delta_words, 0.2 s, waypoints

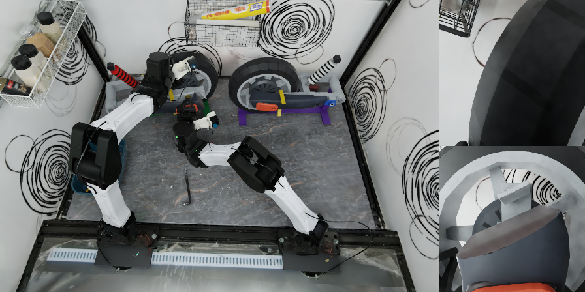R -120 736 590, -1 0 100, 0 100 0, 56. L -175 627 695, 5 33 94, 37 87 -33, 61. Camera 886, 0 87 49, 100 0 0

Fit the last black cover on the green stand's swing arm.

R left 4 down 4 away 15 tipnear 1 ccw 5 close 41 L left 6 down 17 near 4 tipnear 3 ccw 2 close 40
